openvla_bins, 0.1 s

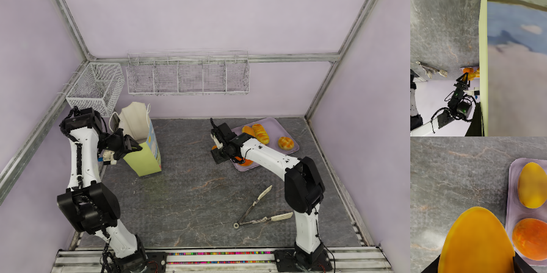R 72 87 937, -19 24 95, 89 -37 27, 59. L -257 45 775, 59 23 77, -38 -77 52, 2. Camera 881, 0 -64 -77

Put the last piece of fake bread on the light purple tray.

134 125 130 128 130 130 94 129 127 130 126 128 127 0
